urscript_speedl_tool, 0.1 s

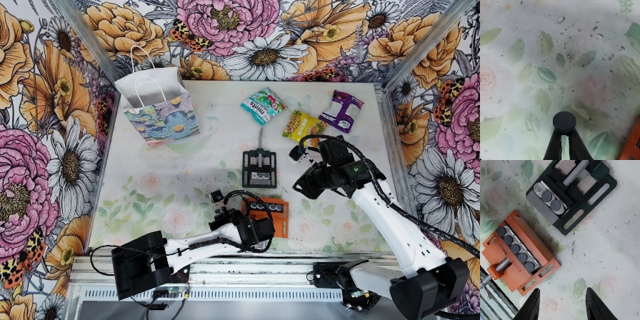R 198 759 208, -38 91 14, 71 19 68, 42. L -57 843 118, -35 81 47, 89 13 44, 8. Camera 912, 1 94 35, 100 -1 0

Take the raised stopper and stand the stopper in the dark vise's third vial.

speedl(in_tool([0.044, -0.076, 0.005, 0.20, -0.15, 0.45]), a=5) # right
rq_move(139) # right
speedl(in_tool([0.023, 0.052, -0.037, -0.09, 0.51, 0.55]), a=5) # left
rq_move(240) # left
